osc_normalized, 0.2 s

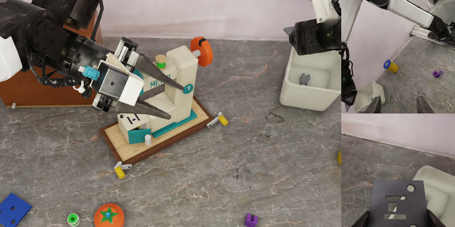R 542 -331 199, 71 12 -69, 22 -97 6, 57. L 260 -15 321, -29 -91 -29, -64 41 -65, 38. Camera -29 0 681, 59 -4 -81, -2 -100 4

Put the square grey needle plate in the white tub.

[-0.027, -0.112, -0.089, 0.030, 0.043, -0.189, -0.02, -0.008, 0.004, 0.011, -0.004, -0.008, -0.002, 0.17]
